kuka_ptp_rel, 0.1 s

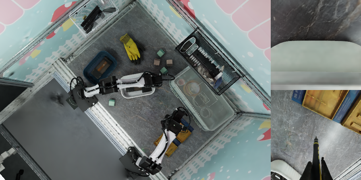R joints 19 105 95 -80 0 75, 323 -196 153, -1 0 -100, -84 -55 1, 15. L joints -30 130 103 -63 0 0, 379 94 24, -1 0 -100, -47 -88 0, 73. Camera 247 42 1517, 3 4 -100, 78 -62 0

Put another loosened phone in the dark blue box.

R: GRIP(0.0)
L: PTP_REL {A1 0.01, A2 -0.14, A3 0.08, A4 -0.23, A5 0.00, A6 0.01}
L: GRIP(31.7)
